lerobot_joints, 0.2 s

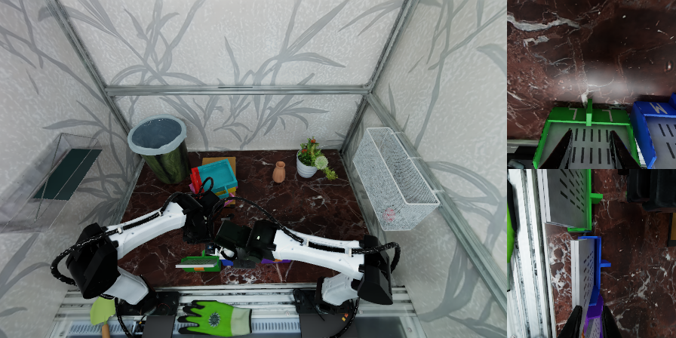R joints 71 82 70 -59 8 -20, 124 -13 173, 23 26 -94, 97 -4 23, 18. L joints -42 89 63 -64 0 -45, 192 132 98, -1 2 -100, 6 -100 -2, 34. Camera -116 -58 893, 64 -1 -77, -1 -100 0
{"right_j1.pos": 71.3, "right_j2.pos": 82.4, "right_j3.pos": 70.3, "right_j4.pos": -58.7, "right_j5.pos": 7.7, "right_j6.pos": -19.9, "right_grip.pos": 19, "left_j1.pos": -42.0, "left_j2.pos": 89.1, "left_j3.pos": 62.9, "left_j4.pos": -64.5, "left_j5.pos": -0.4, "left_j6.pos": -45.5, "left_grip.pos": 37}

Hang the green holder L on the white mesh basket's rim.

{"right_j1.pos": 71.5, "right_j2.pos": 82.7, "right_j3.pos": 70.3, "right_j4.pos": -58.4, "right_j5.pos": 8.0, "right_j6.pos": -19.9, "right_grip.pos": 19, "left_j1.pos": -41.3, "left_j2.pos": 89.2, "left_j3.pos": 59.5, "left_j4.pos": -61.8, "left_j5.pos": 2.8, "left_j6.pos": -42.6, "left_grip.pos": 38}
